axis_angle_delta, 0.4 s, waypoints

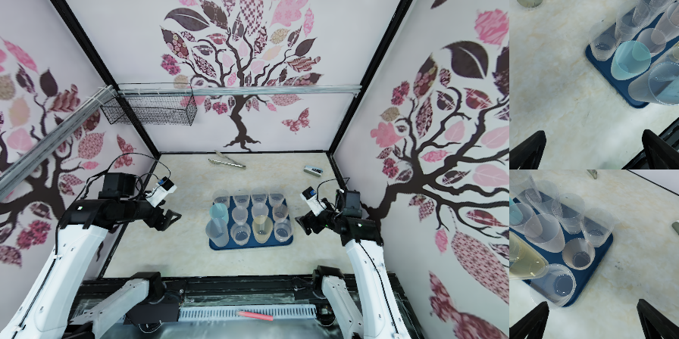R 224 -263 191, 57 38 -73, 58 -81 3, 89. L 226 242 242, 43 -36 -83, -63 -78 1, 89. Camera -61 -59 800, 64 -1 -77, -2 -100 0

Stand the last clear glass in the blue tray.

right position: 1.0 -2.7 4.0; rotation: -0.01 0.92 0.38 4.4; gripper: 9.0
left position: 0.0 0.0 0.0; gripper: 9.0
